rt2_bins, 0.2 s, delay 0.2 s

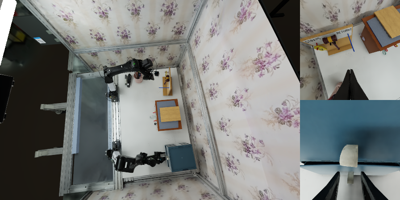R 461 -383 46, 91 2 -41, 2 -100 0, 44. L 425 303 288, 56 -25 -79, -40 -92 0, 0. Camera 352 -168 1279, 3 27 -96, 99 -11 0

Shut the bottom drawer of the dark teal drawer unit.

0 129 128 129 128 128 128 130 128 128 128 128 128 128 255
